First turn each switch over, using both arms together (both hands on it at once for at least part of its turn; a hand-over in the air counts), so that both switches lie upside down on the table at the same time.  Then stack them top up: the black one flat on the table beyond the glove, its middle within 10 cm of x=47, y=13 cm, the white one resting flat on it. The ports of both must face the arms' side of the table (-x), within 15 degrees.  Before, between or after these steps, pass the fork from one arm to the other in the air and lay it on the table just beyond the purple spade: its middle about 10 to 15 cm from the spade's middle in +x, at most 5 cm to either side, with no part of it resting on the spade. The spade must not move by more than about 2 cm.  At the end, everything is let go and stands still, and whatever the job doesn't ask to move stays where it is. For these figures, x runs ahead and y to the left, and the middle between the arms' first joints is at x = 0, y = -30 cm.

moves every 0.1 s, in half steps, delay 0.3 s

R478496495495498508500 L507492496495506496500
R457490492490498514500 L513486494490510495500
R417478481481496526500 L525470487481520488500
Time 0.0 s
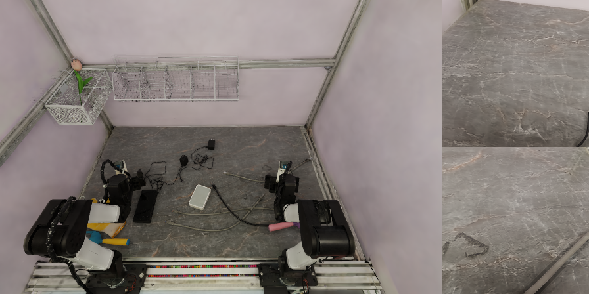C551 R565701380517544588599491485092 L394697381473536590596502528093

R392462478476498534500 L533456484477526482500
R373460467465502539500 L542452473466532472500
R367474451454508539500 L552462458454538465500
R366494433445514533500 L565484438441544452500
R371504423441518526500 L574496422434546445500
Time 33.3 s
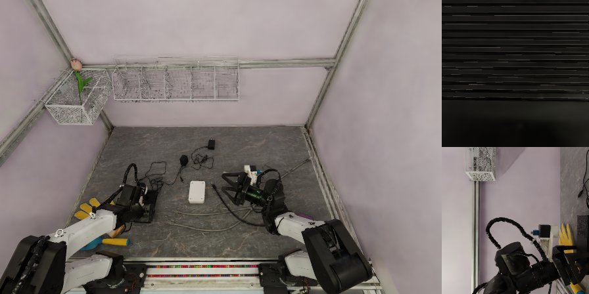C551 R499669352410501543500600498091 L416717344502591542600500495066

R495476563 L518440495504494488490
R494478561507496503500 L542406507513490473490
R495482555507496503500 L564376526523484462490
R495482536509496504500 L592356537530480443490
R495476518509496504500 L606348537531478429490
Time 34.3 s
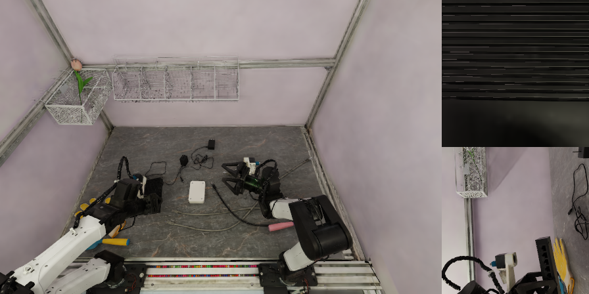C551 R500673366411504544501600493091 L433693346529578556592462505066

R498484501 L660356558516508383490
R498492501 L655374551513516385490
L649386541510524389490
L635398530511530398490
L624396524514532406490
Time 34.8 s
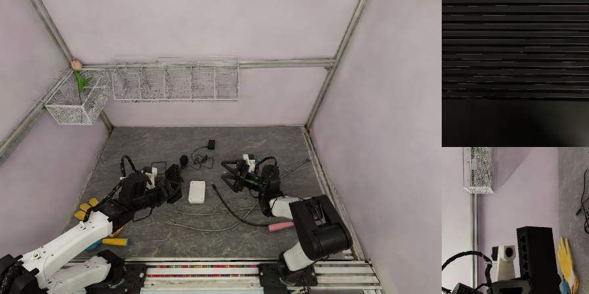C551 R499670366410502543500600497091 L458681355564550558556418509066

L601392514519530417490
L583392504521528428490
L556390498524522445490
L536394496527516460490
L526400496526512470490
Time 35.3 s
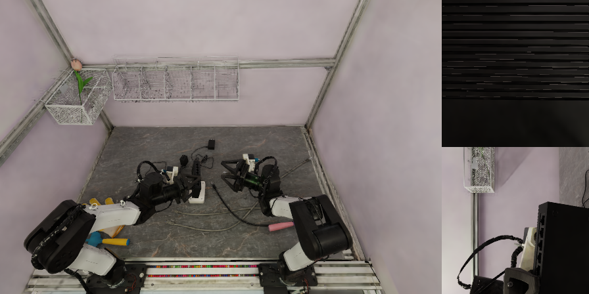C551 R499669366410501543500600497091 L477683360585524547519403514066

L519414497523508476490
L518426498519506481490
L518432498518506484490
L516438499518506487490
L510446501516504488490
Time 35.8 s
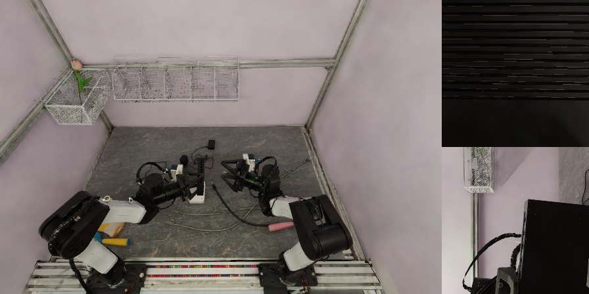C551 R499670366410502543500600497091 L480678360589512544508401511066

L506462501512502493490
L500478500507500496490
L500490500
L500494500
hold
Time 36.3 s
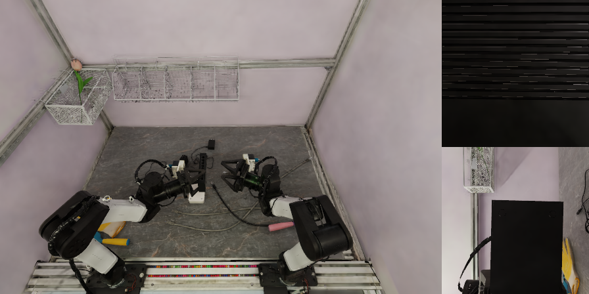C551 R499670366410502543500600497091 L482671360591504542502400504066

hold
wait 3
R477502508
R453502516
R433506521
R421518521
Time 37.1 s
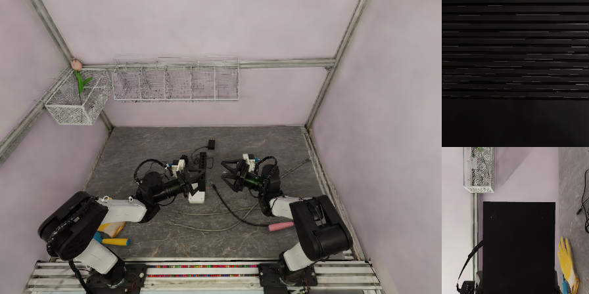C551 R499669366410501543500600497091 L482670360591502542502400503066

R450526518493504500500
R475522513494506499500
R494518509496506500500
R496514505
R485514507
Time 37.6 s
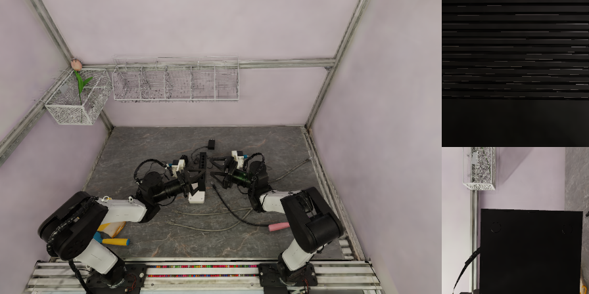C551 R488668369409501542500600498091 L482670360591502542502400503066

R475514509
R462512515
R454506517
R459504517
R465506515
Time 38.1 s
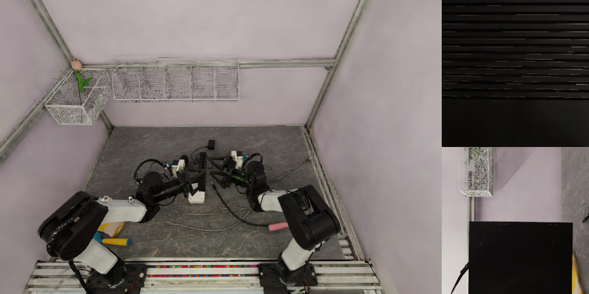C551 R486670371410502543501600498091 L482670360591503542502400503066

R479510511
R487512506
R492514503
R493512500
R492512498
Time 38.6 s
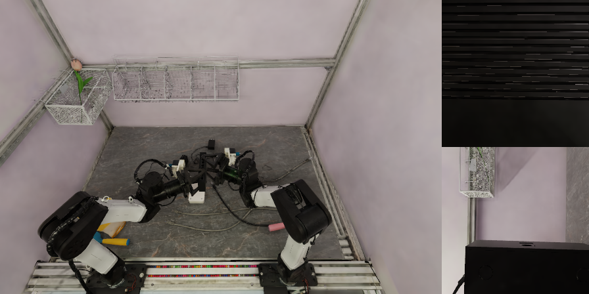C551 R480669374410501543500600499091 L482670360591503542502400503066

R492512498
R494510499
R497506499
hold
hold
